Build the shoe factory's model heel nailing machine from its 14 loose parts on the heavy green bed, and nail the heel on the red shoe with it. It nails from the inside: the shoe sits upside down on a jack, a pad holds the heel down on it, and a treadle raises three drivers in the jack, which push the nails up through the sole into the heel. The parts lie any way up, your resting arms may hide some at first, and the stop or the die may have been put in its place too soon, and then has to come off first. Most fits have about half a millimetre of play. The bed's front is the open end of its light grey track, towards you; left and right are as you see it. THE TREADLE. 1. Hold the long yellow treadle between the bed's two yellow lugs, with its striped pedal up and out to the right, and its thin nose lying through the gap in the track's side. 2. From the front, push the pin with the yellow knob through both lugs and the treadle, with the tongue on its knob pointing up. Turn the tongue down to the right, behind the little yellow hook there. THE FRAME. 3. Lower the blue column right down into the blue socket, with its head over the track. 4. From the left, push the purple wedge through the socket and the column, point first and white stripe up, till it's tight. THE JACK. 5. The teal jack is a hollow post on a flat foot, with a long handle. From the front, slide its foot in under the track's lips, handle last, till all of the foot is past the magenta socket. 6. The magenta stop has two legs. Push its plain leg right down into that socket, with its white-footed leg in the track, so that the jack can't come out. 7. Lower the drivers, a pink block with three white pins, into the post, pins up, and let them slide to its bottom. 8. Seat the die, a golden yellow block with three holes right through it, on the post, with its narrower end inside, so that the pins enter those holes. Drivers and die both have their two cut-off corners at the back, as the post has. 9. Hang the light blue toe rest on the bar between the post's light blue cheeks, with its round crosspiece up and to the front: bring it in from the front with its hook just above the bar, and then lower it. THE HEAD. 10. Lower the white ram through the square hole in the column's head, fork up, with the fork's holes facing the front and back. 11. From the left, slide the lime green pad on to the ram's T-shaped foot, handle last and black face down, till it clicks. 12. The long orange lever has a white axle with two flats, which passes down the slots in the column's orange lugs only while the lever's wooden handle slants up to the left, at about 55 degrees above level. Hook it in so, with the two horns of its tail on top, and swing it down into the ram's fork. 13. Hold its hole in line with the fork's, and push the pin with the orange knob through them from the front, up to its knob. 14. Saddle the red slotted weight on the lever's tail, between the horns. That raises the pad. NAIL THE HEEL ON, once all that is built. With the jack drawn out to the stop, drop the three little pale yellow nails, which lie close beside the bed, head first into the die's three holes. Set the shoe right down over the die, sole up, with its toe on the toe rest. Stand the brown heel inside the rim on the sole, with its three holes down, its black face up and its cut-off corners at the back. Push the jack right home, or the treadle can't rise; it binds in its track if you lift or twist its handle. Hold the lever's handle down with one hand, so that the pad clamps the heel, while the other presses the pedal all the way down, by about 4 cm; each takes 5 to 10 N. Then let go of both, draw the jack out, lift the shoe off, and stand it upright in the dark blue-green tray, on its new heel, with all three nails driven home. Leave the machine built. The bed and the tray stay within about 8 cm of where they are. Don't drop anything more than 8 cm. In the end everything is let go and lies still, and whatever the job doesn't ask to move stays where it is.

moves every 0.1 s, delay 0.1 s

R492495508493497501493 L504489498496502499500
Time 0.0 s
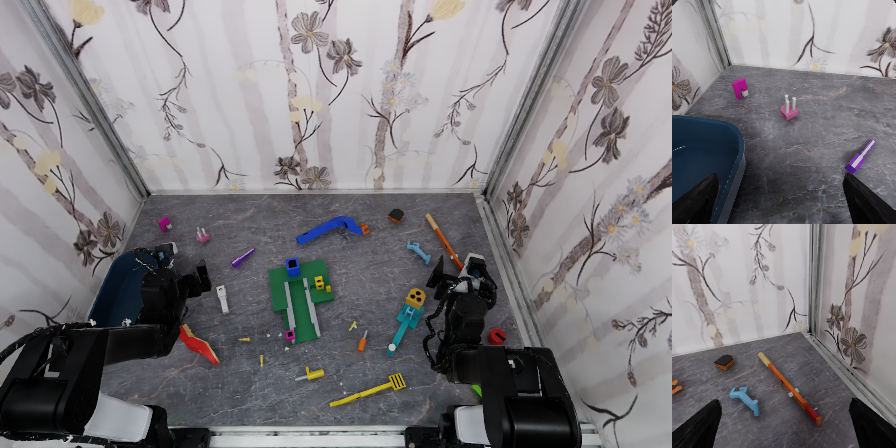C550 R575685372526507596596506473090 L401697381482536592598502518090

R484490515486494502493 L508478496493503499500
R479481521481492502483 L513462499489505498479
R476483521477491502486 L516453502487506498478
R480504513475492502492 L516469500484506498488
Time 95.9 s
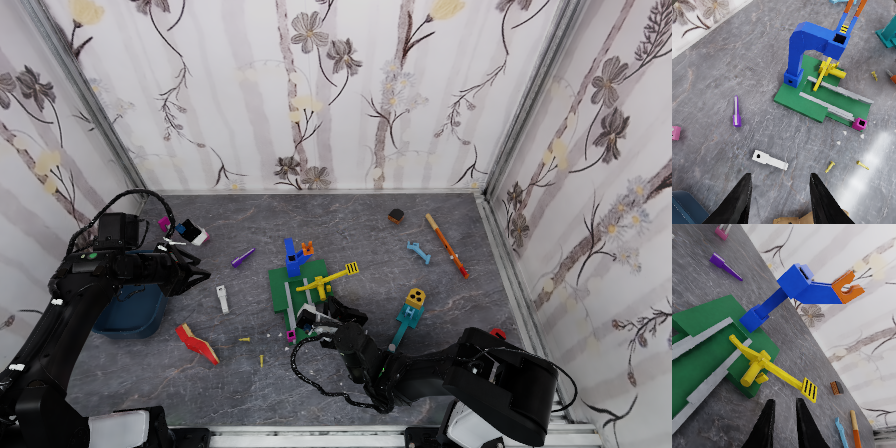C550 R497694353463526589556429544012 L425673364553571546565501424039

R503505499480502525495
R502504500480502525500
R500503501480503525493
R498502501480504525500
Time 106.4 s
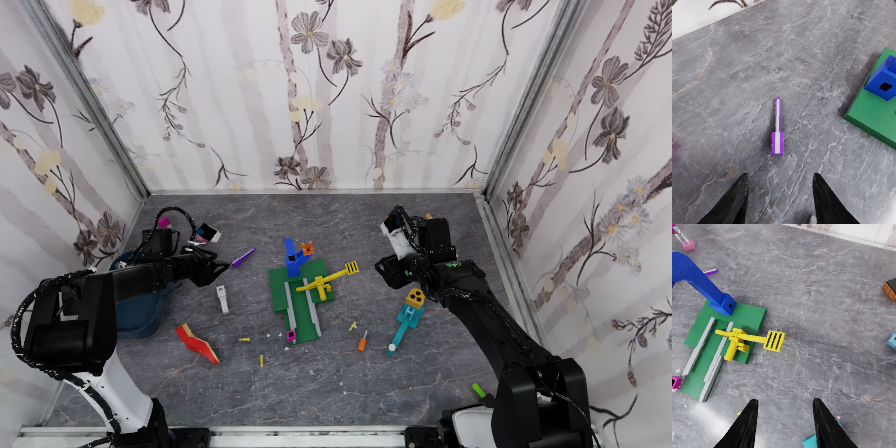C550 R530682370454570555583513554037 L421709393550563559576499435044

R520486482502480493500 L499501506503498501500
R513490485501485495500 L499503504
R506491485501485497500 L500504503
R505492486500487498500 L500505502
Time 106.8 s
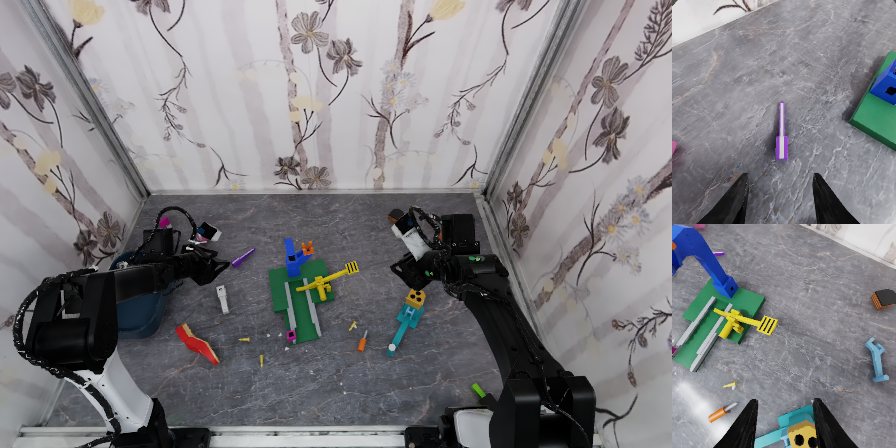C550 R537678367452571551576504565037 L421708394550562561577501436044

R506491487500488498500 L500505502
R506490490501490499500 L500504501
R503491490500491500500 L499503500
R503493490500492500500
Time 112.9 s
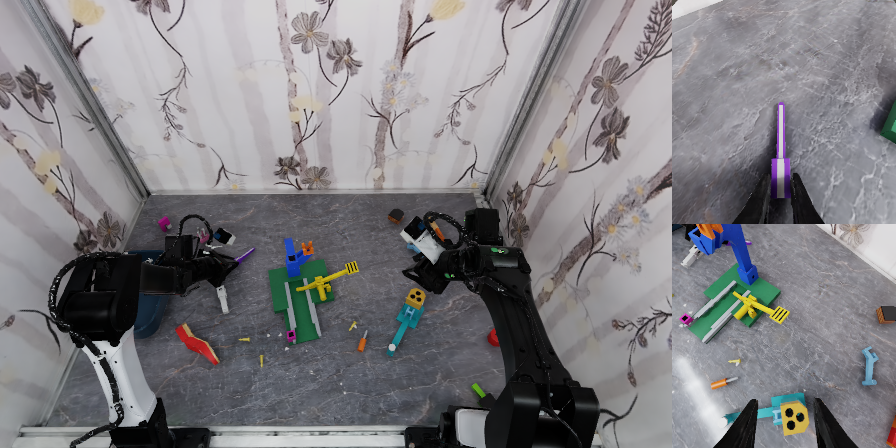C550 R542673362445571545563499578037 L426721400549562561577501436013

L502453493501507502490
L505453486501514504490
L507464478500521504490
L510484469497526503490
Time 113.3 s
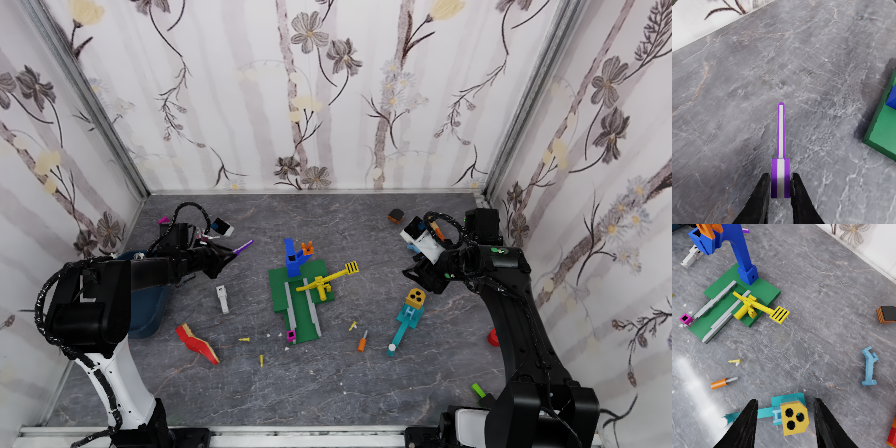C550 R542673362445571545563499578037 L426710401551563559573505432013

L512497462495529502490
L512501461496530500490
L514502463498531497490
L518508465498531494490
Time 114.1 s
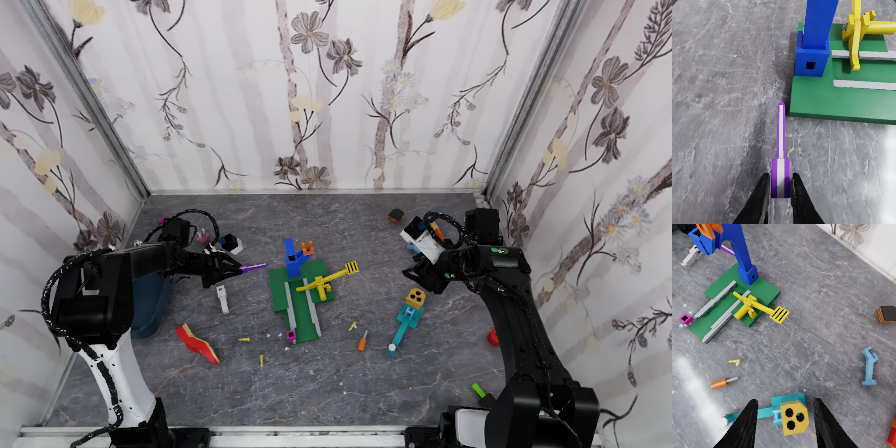C550 R542673362445571545563499578037 L434713389571565528532505406013

L522500489498509493490
L522502490497508493490
L516500492497506493490
L513498494498504494490
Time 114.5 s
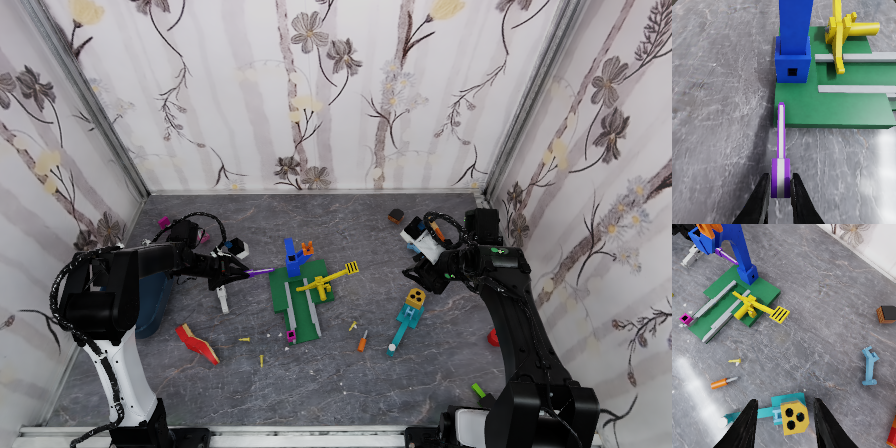C550 R542673362445571545563499578037 L439715387574564522526504403013

L512495494498503494490
L514495495498503495490
L515495494497502495490
L514496495497502495490
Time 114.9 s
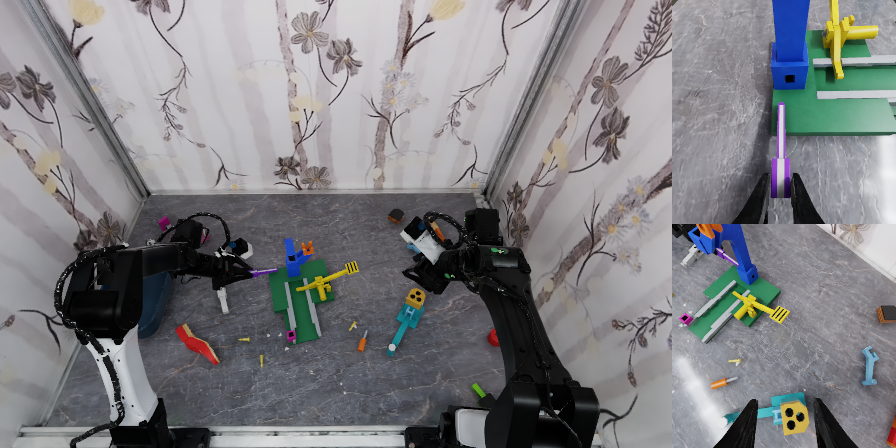C550 R542673362445571545563499578037 L441715388575563522524505403013

L511496495497501495490
L508497494496501495490
L505498493496501496490
L504498492496501496490
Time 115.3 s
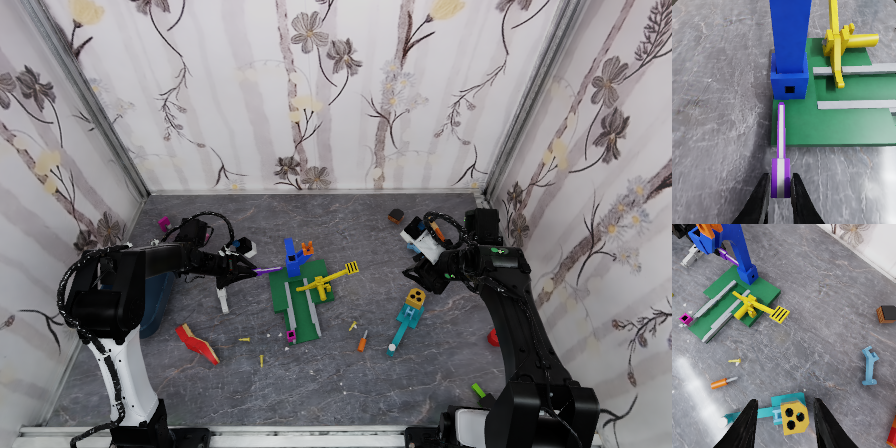C550 R542673362445571545563499578037 L444715388575562522524505403013

L504498492496501496490
L504498492496501496490
L504498492496502496490
L503499493497501497490
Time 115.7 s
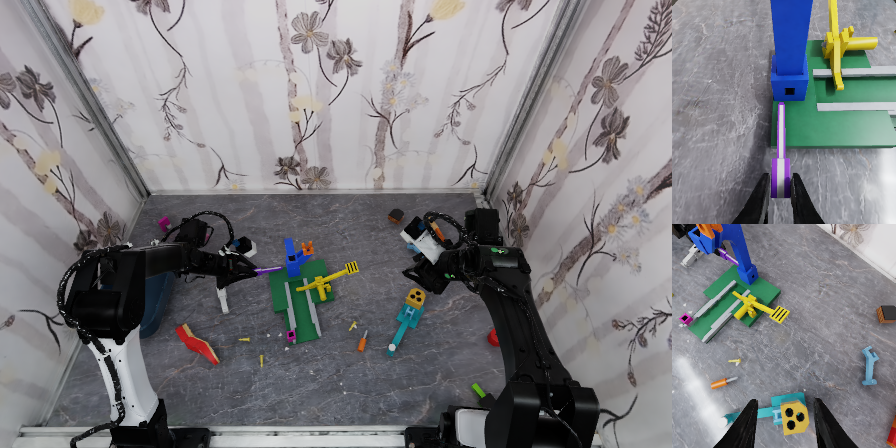C550 R542673362445571545563499578037 L444714388576561522524504403013

L502500494497501498490
L501501496
L500502496
L500502498
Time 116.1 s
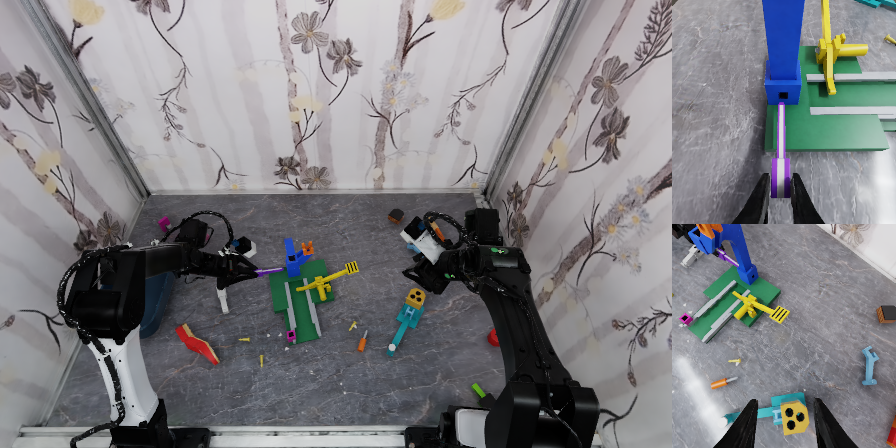C550 R542673362445571545563499578037 L445714387578560520523501403013

L500502499
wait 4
L502501500
L504501501
L505501501
L504501502
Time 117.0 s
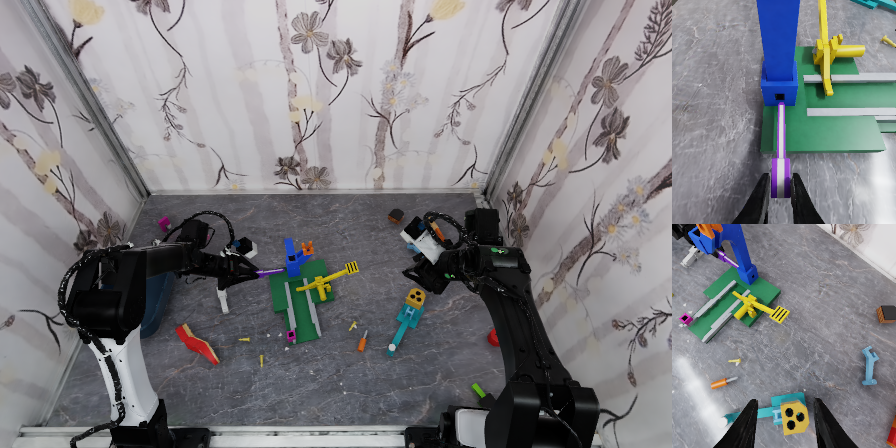C550 R542673362445571545563499578037 L446714386578560518523500403013

L502500503
L500500504
L500500504
L500500504
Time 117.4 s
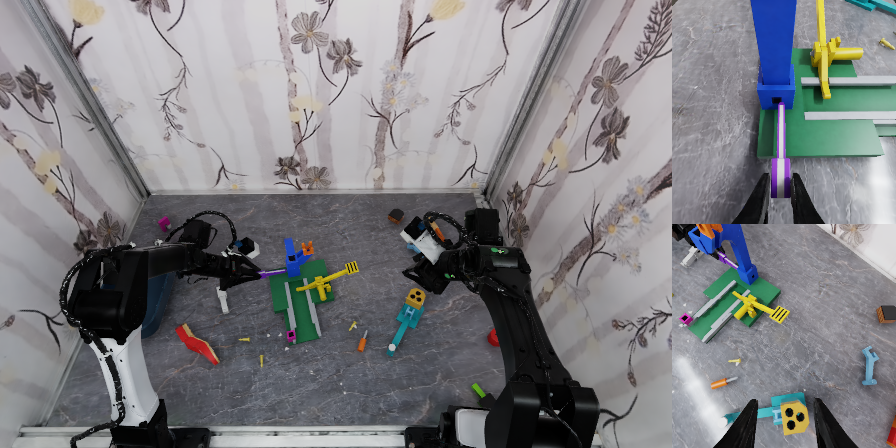C550 R542673362445571545563499578037 L447714386578560518523499403013

L501500504
L501501504
L501501503
L501501503
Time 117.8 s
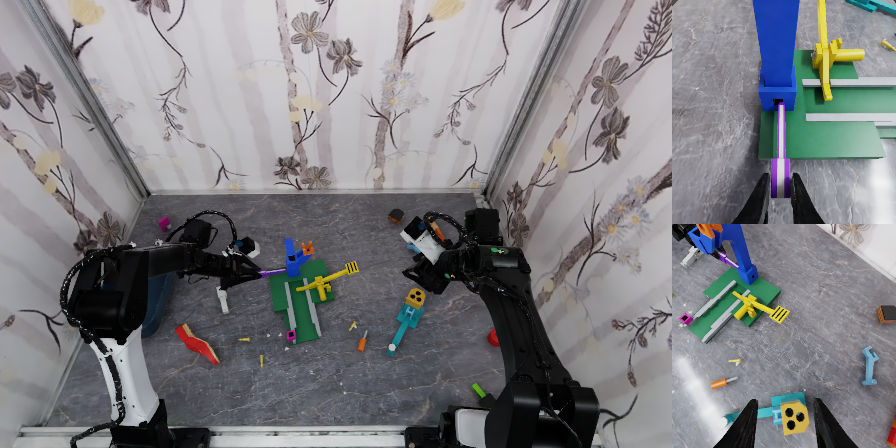C550 R542673362445571545563499578037 L447714387578560518523500403013

L501501503
L502501502
L502501502
L503501502
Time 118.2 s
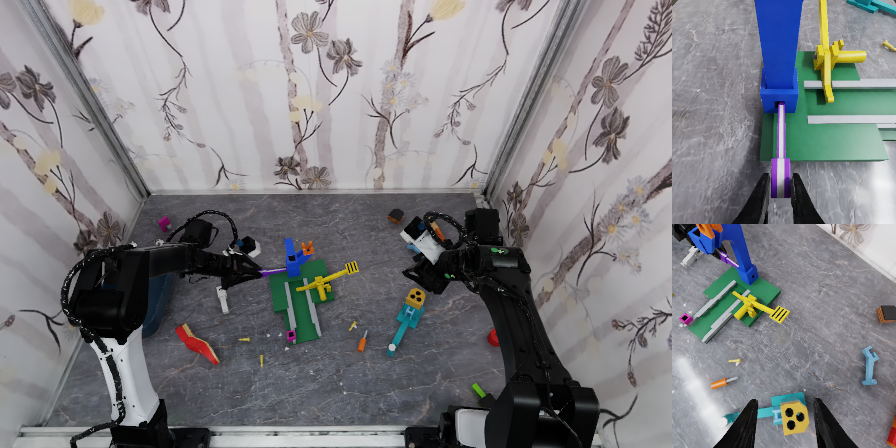C550 R542673362445571545563499578037 L448714387578559519523500403013

L502501501
L501502501
hold
hold
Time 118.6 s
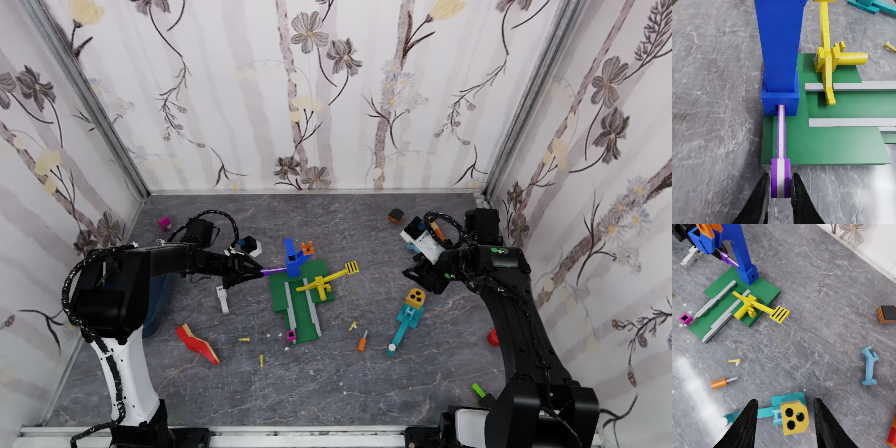C550 R542673362445571545563499578037 L448714387578559519523501403013

hold
L501501500
L503500501501500501490
L504499501
L505498500
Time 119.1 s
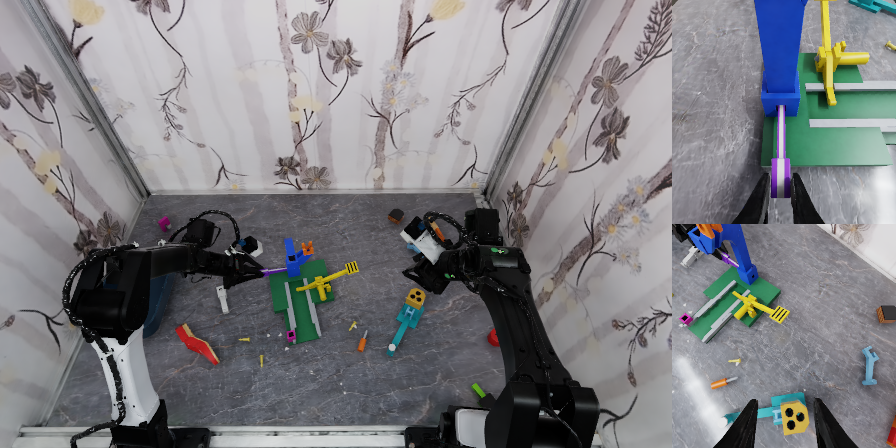C550 R542673362445571545563499578037 L449714388578559519523501403013

L506498500501501500490
L508498501
L509498501
L510498501
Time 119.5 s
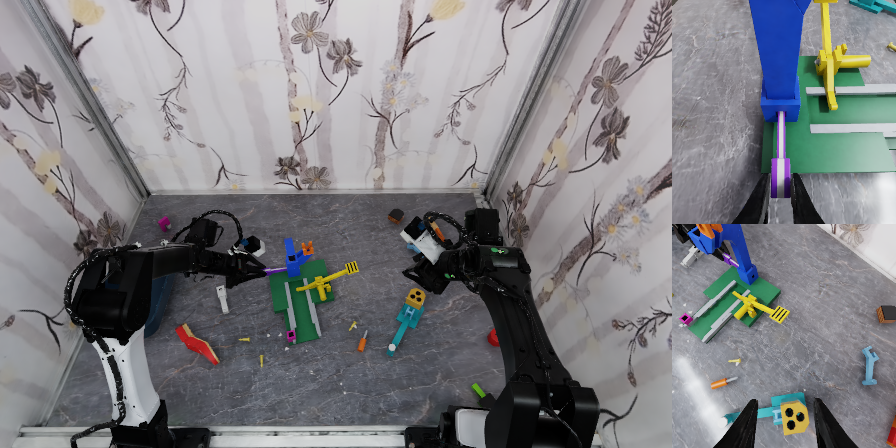C550 R542673362445571545563499578037 L451714388578559520523502403013

L509498501
L510498501
L510498501
L510498501
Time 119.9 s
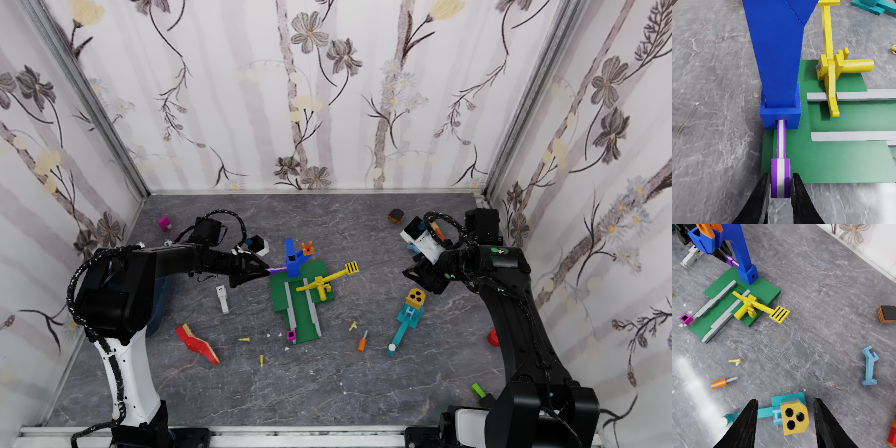C550 R542673362445571545563499578037 L453714389578560520523503403013

L511497501500501498490
L512496501
L511496501
L511496501
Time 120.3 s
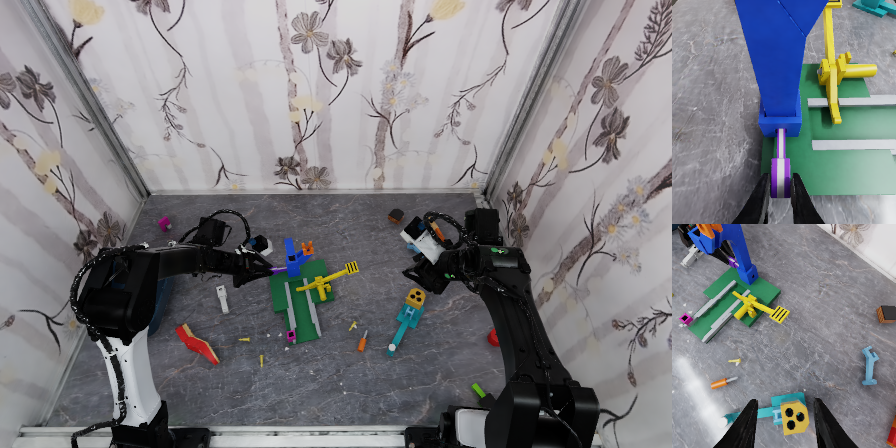C550 R542673362445571545563499578037 L455714389578559520523503403013

L512496501
L512495501
L513495501
L513495501500503498490
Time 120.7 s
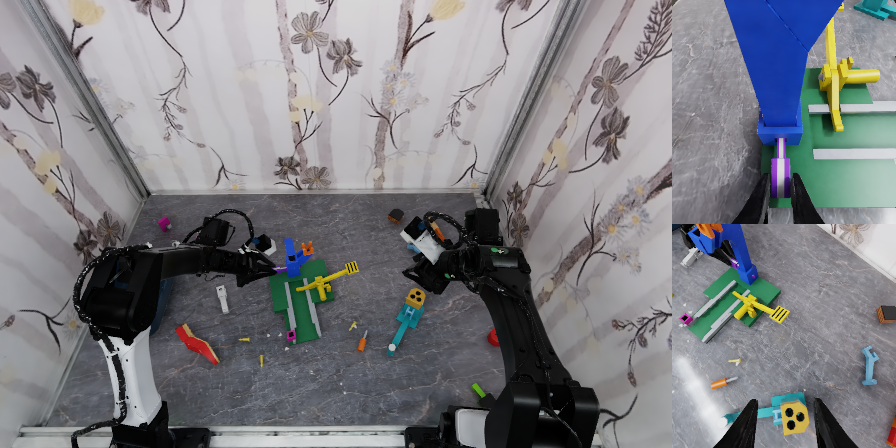C550 R542673362445571545563499578037 L457714390578559521524503403013

L513495501500503498490
L510494501500503498490
L509494500500502498490
L509494500501502498490
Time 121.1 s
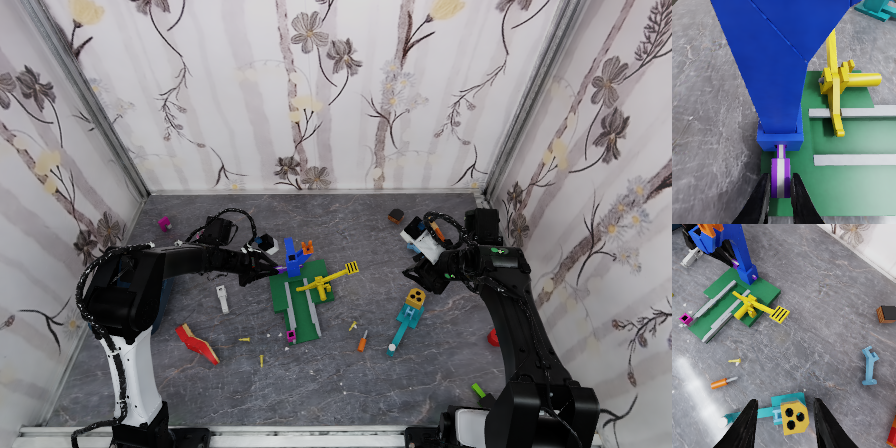C550 R542673362445571545563499578037 L458714390578560520524502403013

L508494500501502498490
L508494500501503498490
L508494500501503498490
L508494500501503498490
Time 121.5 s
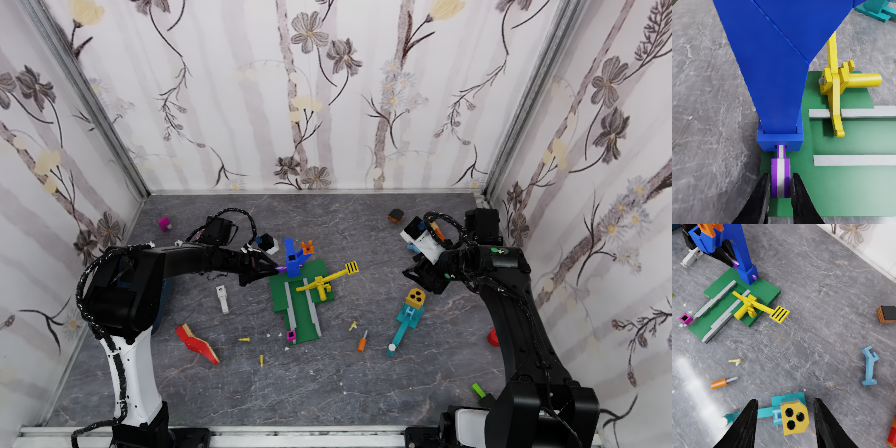C550 R542673362445571545563499578037 L458714390578560520524501403013

L508495500502502498490
L507495500502502498490
L506495500501502498490
L505495499
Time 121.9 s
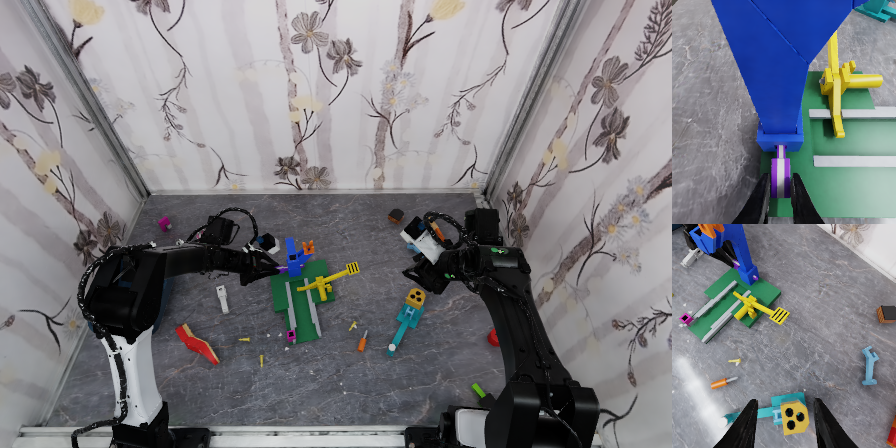C550 R542673362445571545563499578037 L459714390578560520523502403013

L504495499
L503495499
L503495499
L499498501501500500490
L494501503500498501490
L495501503500498501516
L495501503500499501516
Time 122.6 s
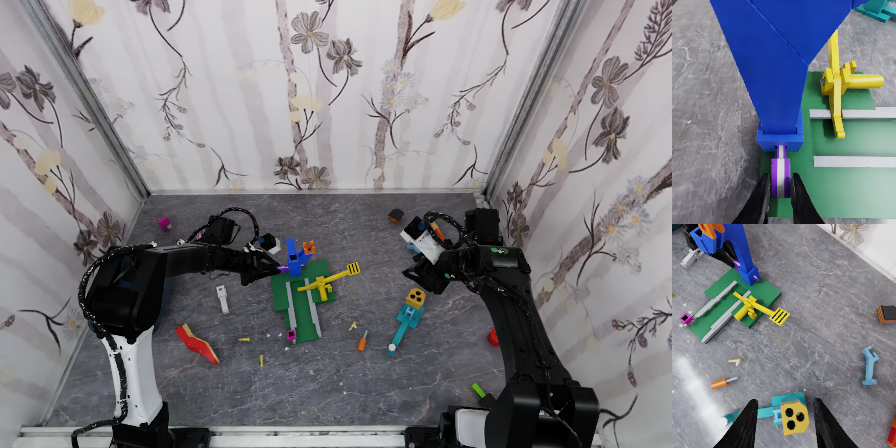C550 R542673362445571545563499578037 L460714390578560520523502403014

L495501503500499501513
L488503506501496503500
L483507506500495504500
L482508506500494504500
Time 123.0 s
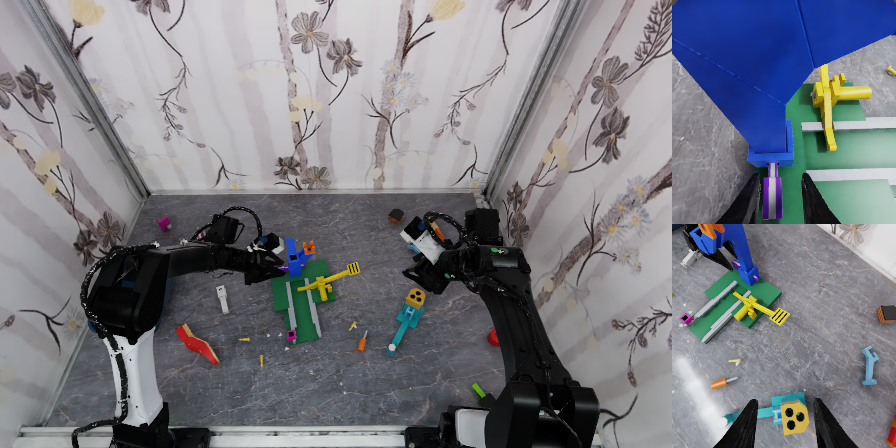C550 R542673362445571545563499578037 L463712389580557517519502402027

R498500495495506500500 L481499503499496504500
R495500491489512499500 L480491499499497503500
R494503488485517498500 L475478495499497503500
R495503486484520498500 L473464494501498503500
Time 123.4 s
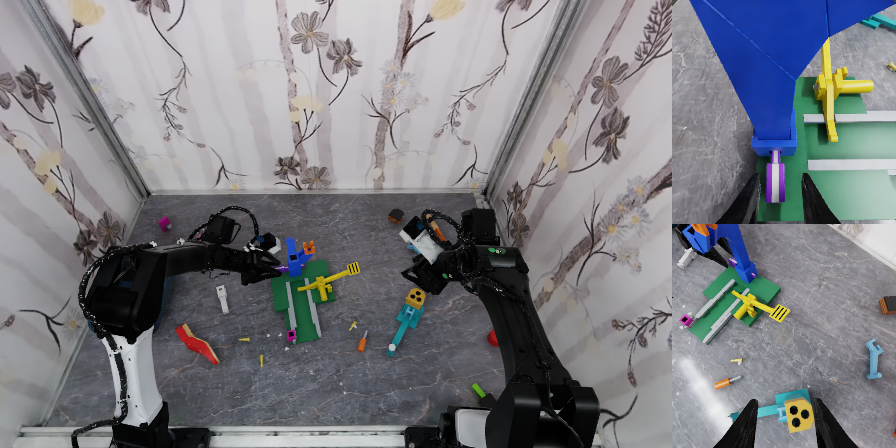C550 R541674361448574543567504574037 L460713389579559517521500402027

R500499490488518498500 L478463496502498502500
R502498492490518498500 L477460494502497502500
R502498493491518498500 L476462490500496502500
R501497493492517497500 L475462488499495502500
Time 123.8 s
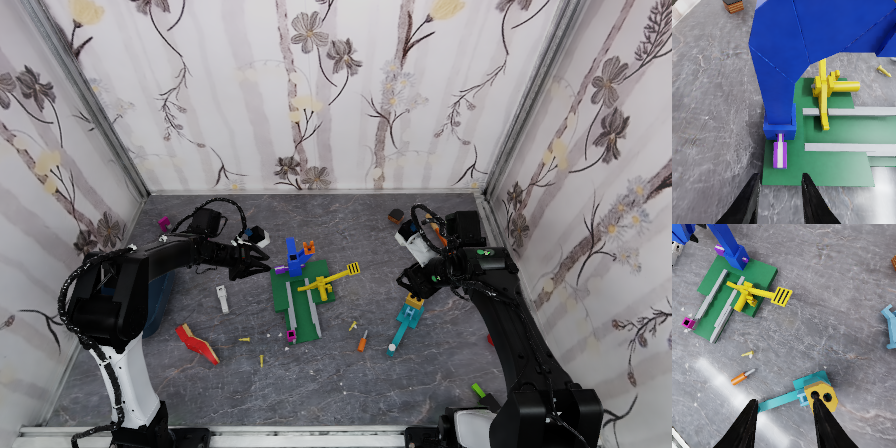C550 R539677357457581539578512561037 L453704388578560519524501403027

R501497493493518497500 L473459485500493503505
R502498493493519497500 L472460482499491504505
R503497493494518497500 L473464481498490505500
R504499493494519496505 L470470477497488506505
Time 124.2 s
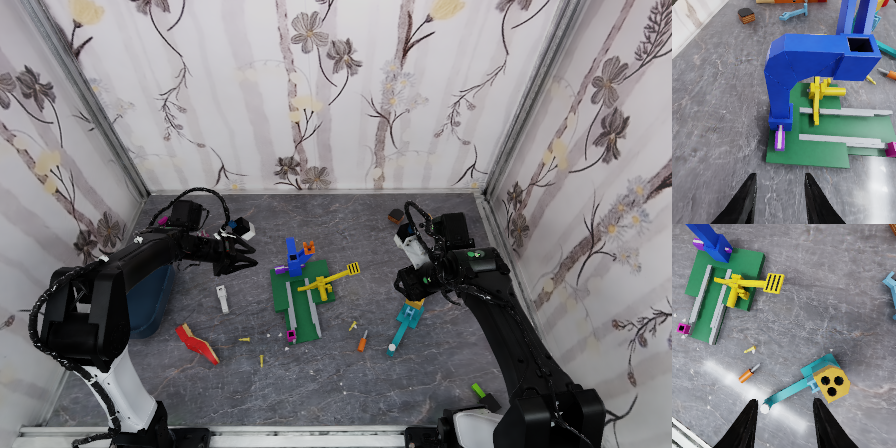C550 R538678355465586537587515547037 L447691385576560525529503404032

R505500493494520496505 L468476473494486507505
R504500494495519496500 L469482472493485507500
R505500494496521496500 L468483470493483507500
R506501493497522495500 L468485467493481507500
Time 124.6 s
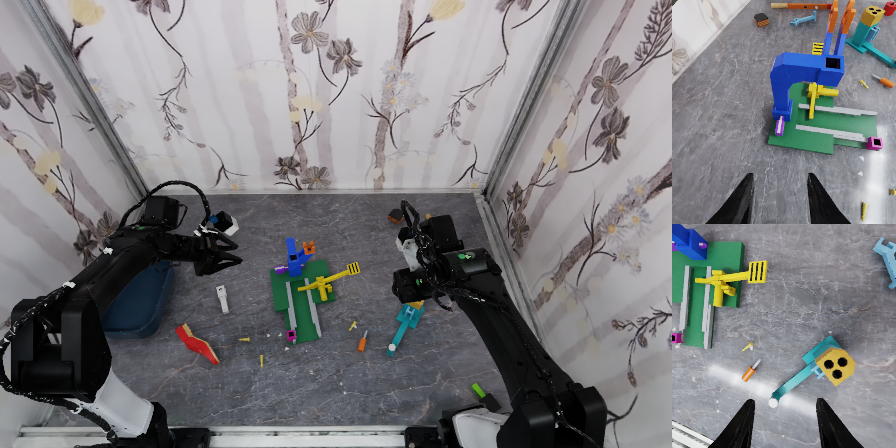C550 R538680352474590535594515531042 L439681379571562532539504408036

R506501494498520495500 L469488468493482507500
R508504493498522495500 L468489467493480507500
R509507492498524494500 L467491466493478507500
R509506493498521495500 L472497470492481506500
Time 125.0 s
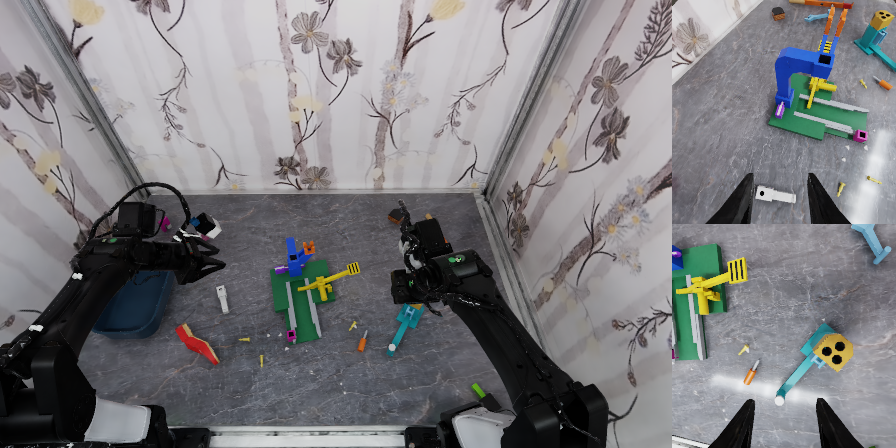C550 R537682351484592536599512512042 L432673370564565541552504415036

R510506494500523494500 L480502480493486505500
R511507495502525493500 L486508490494491504500
R511511494503528492500 L489512495494493504500
R512511496505530492500 L490510496496494503500
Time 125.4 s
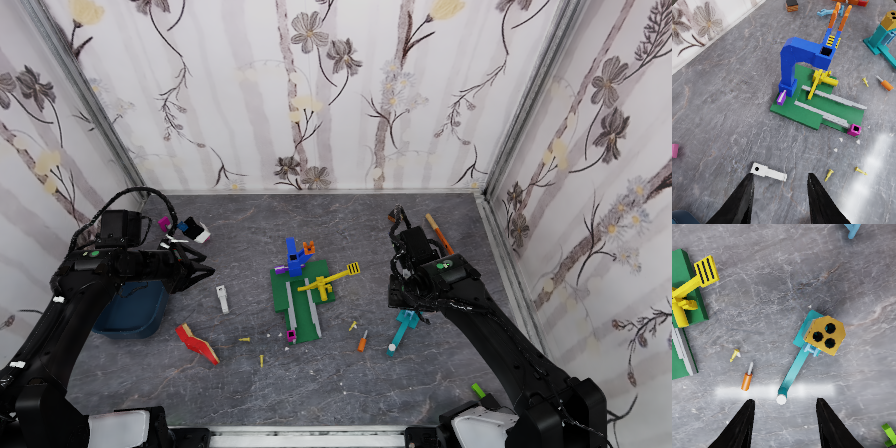C550 R538685348496593535599507492042 L428671364558568545560502420036

R514513500508531492500 L490509497497495503500
R514514503511531492500 L491508497497495503500
R514520507512528492500 L492505498498496503500
R513521510512524493500 L495501498499498502500
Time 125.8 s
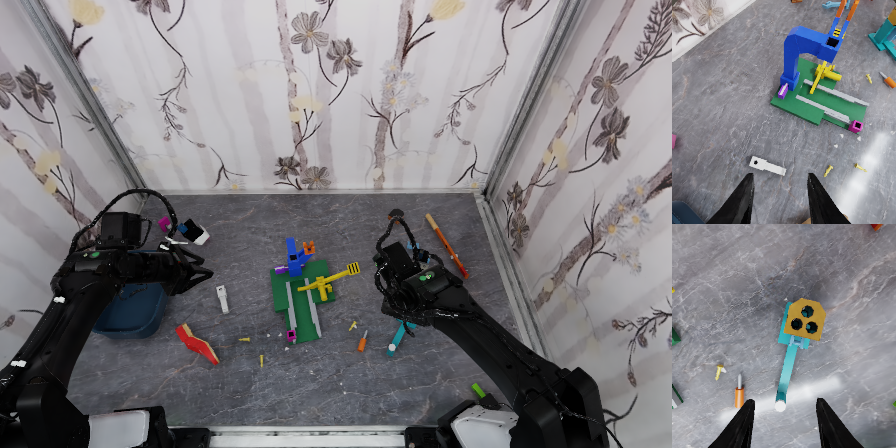C550 R539691345513592537595500467042 L427673364555570545562501422036

R512519512512519494500 L497500498
R509511512511514496500
R507507512509509497500
R506505512507506497500
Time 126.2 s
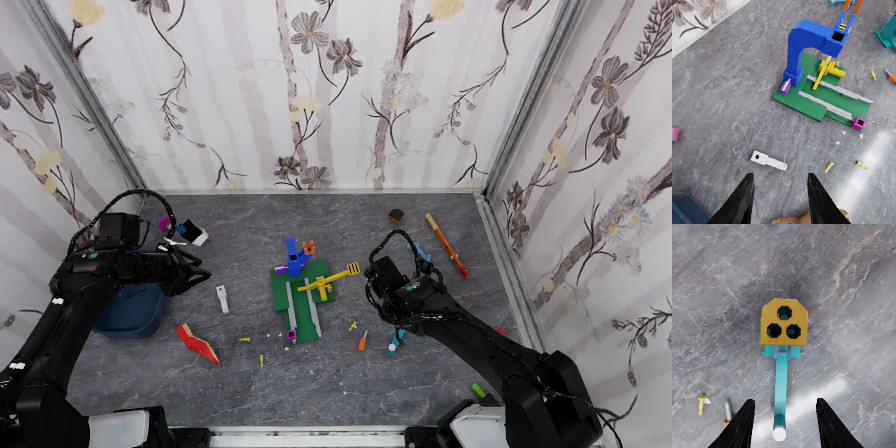C550 R541698346523589539588498452042 L426673363554571545564501423036

R505506510506503497500
R506506509505502497500
R507506508504502497500
R506505509504501497500
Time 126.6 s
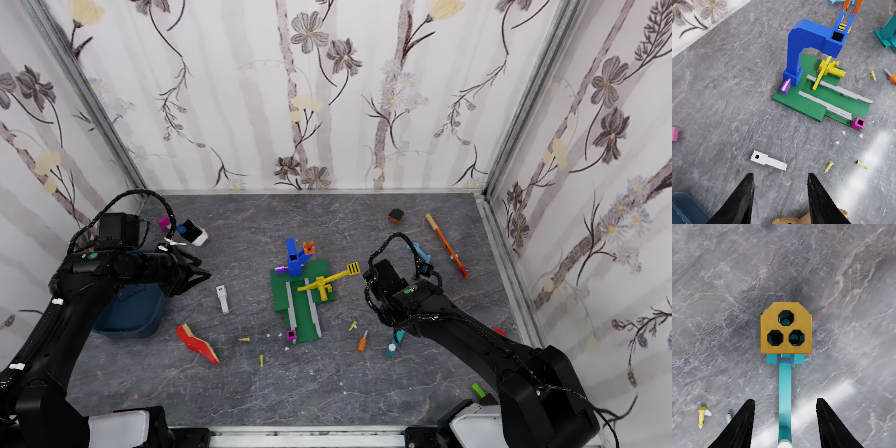C550 R541701348523588541587500450042 L426673363554571545564501423036

R507506508503501496500
R507504507503501496500
R506501506503501496500
R506499506503501496500
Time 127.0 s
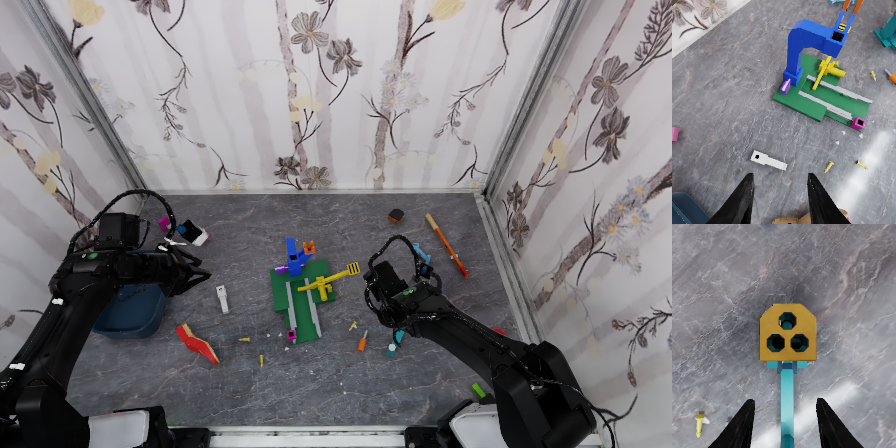C550 R541704349523588541586501449042 L426673363554571545564501423036

R507498505502501496500
R507498504502501496500
R507498503502500496500
R506498503502500496500
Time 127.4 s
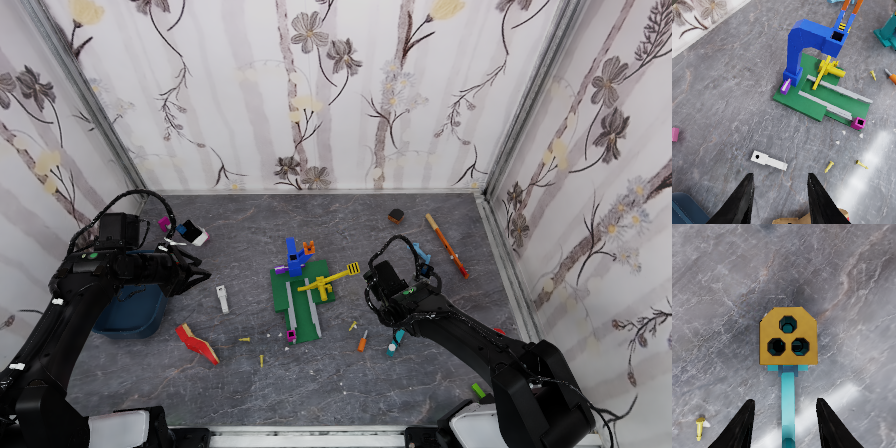C550 R541704349524587542586501449042 L426673363554571545564501423036

R504498502501500497500
R503499501
hold
hold
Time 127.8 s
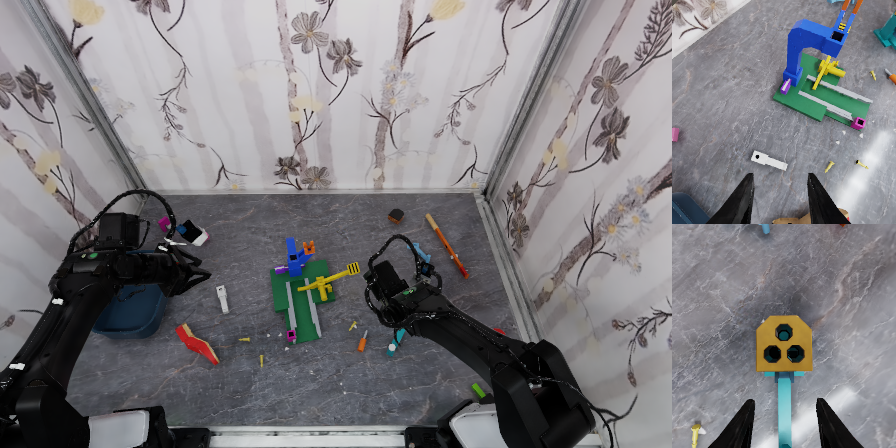C550 R543703350527586543586499449042 L426673363554571545564501423036

hold
hold
R501509503
R502517506
R503523507
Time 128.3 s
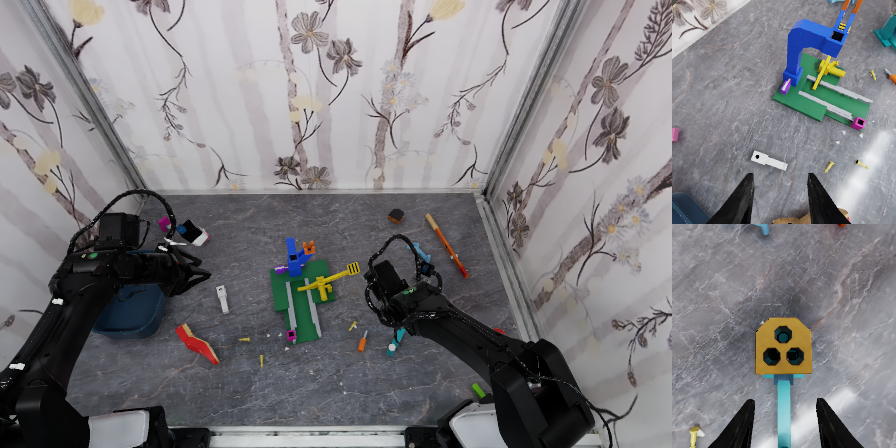C550 R543704350527586543586499448042 L426673363554571545564501423036

R501521507
R498516509
R497512509502498503500
R496507507502498503500
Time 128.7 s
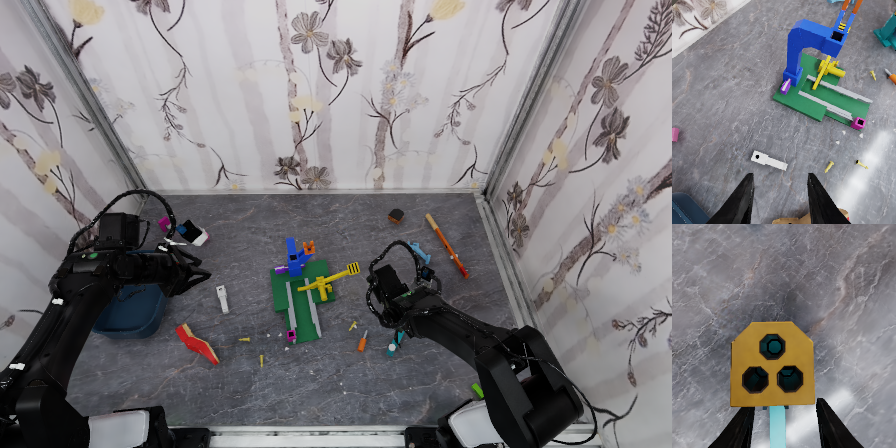C550 R545711352529586542585496448042 L426673363554571545564501423036

R496507505501499503500
R495507504
R496510503
R497510502
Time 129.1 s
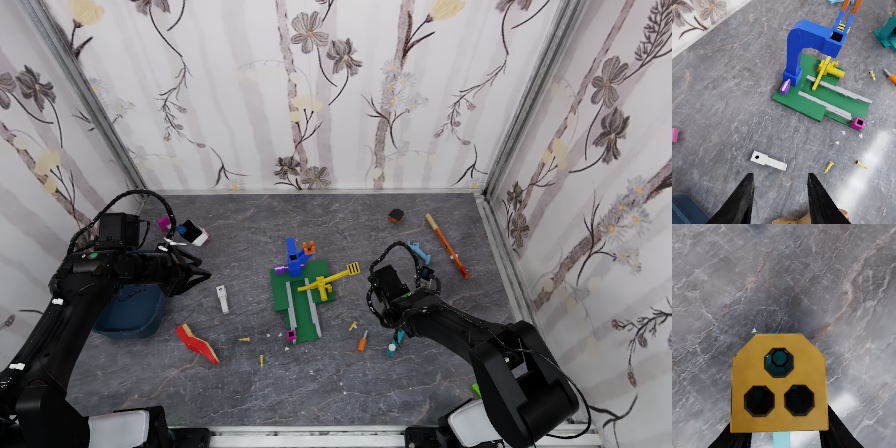C550 R545713353529586543585497448042 L426673363554571545564501423036

R497508502
R496506502
R496505501
R496505501
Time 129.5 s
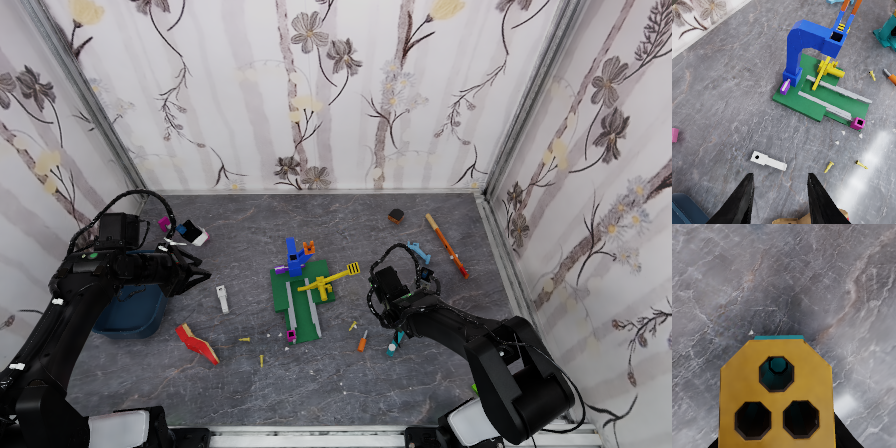C550 R546715354529586543585497448042 L426673363554571545564501423036

R496504500
R496503500
R496502500
R496502500
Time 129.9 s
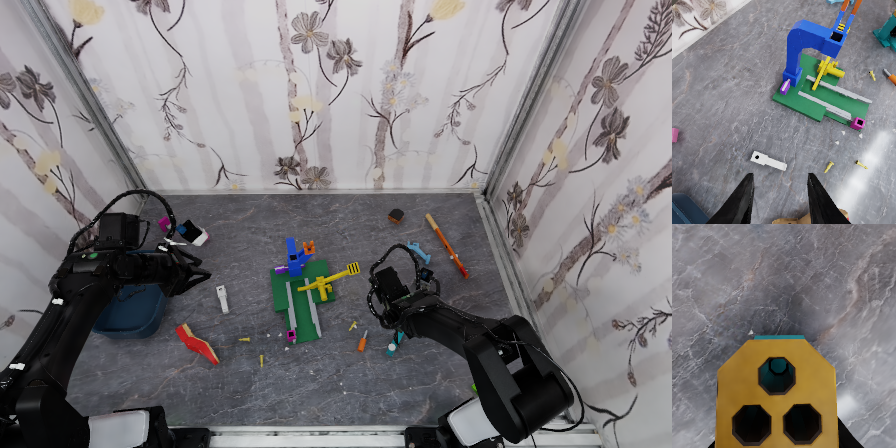C550 R546716354529586543585497448042 L426673363554571545564501423036

R495502500
R496502500
R497502500
R498502499
R499501499
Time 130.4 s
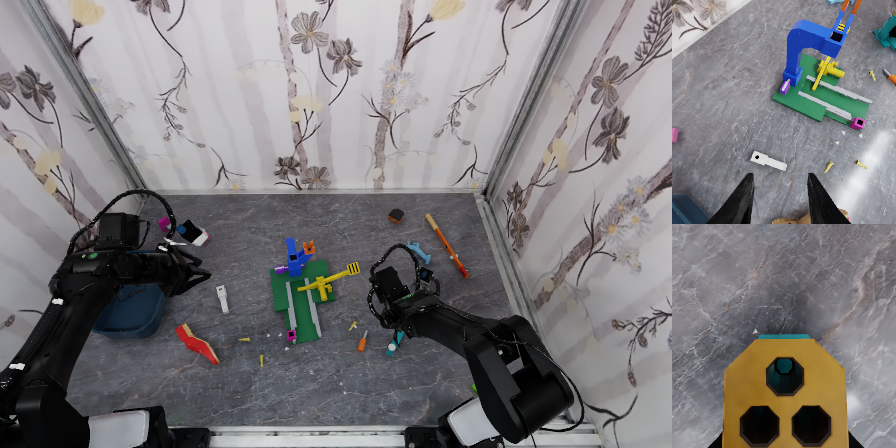C550 R545716354527586543586499448042 L426673363554571545564501423036

hold
hold
hold
R500500499500500499460
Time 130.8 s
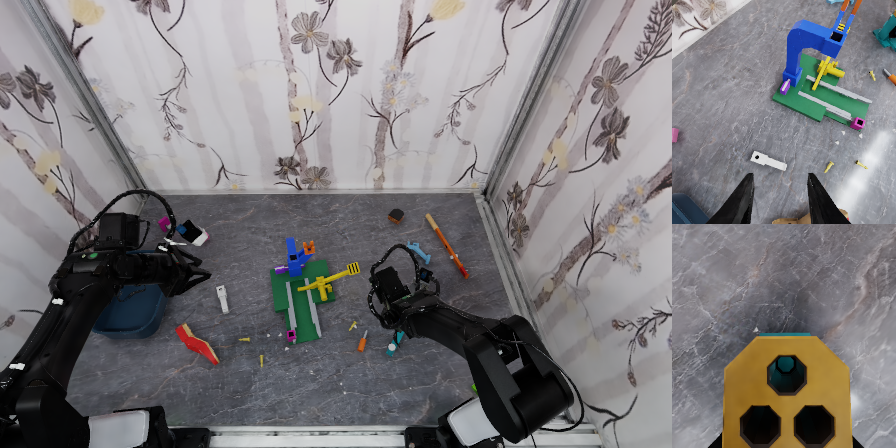C550 R545716354526586543586500449042 L426673363554571545564501423036

R500500500500500499460
R500500500500500499479
R501500500500500499483
R501500500500500499483
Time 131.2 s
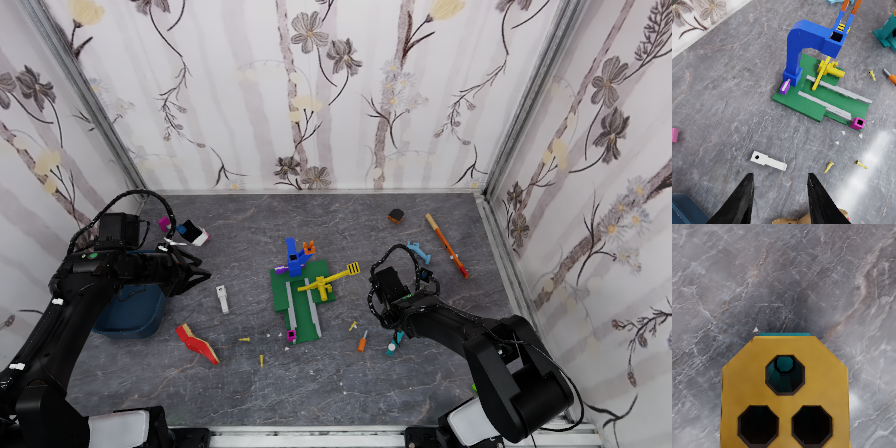C550 R545716354526586543586500449018 L426673363554571545564501423036

R501500500500500499483
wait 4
R501490500
R501481499
R497472501499495500490
R492463505500490501490
R482464510501483504490
R473467514503478506490
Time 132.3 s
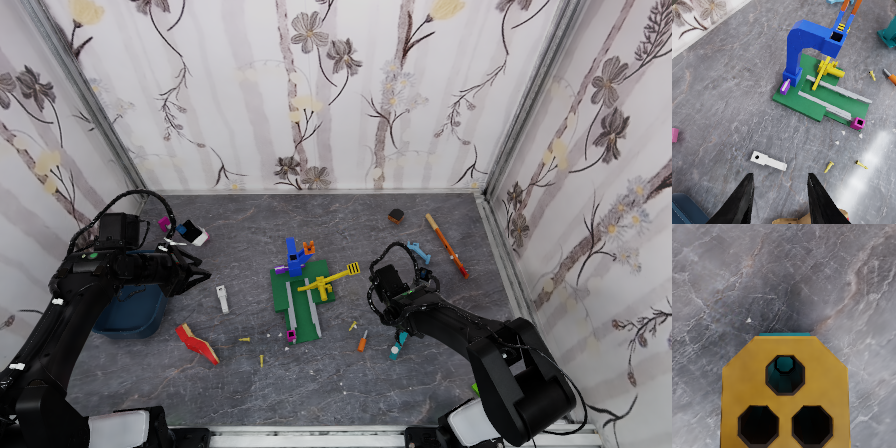C550 R545713352526589538588494453018 L426673363554571545564501423036

R467474513503474506490
R463477511503472506490
R459472514506470506490
R455466517508470507490
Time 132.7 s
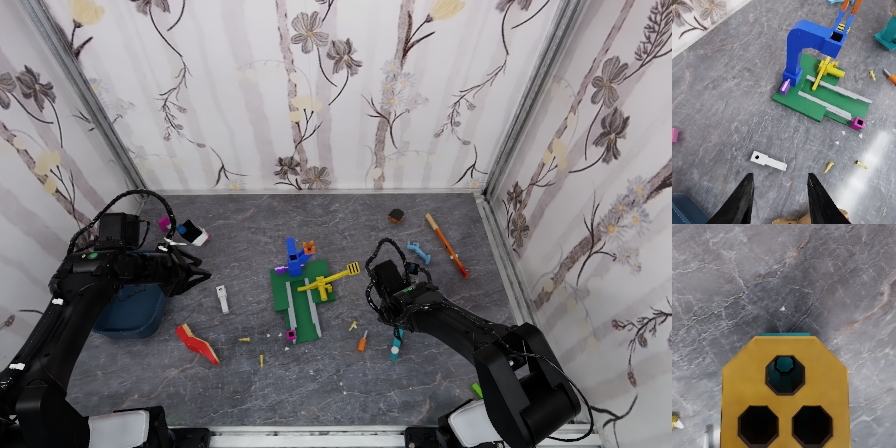C550 R540712351516591538596494474018 L426673363554571545564501423036

R453457522512470506490
R452450525515471506490
R451438528520473504490
R452428530523475503490
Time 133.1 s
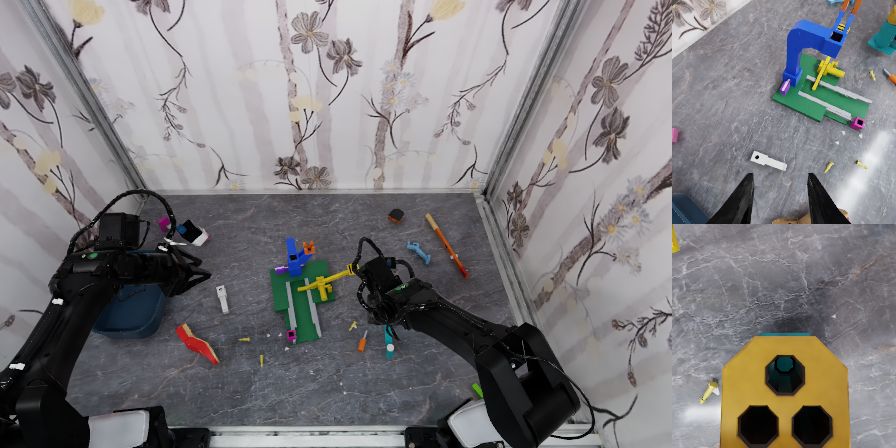C550 R530707353504591541600495501018 L426673363554571545564501423036

R463437526520482504490
R469428525523488502490
R473421524525491500490
R477429521523494501490
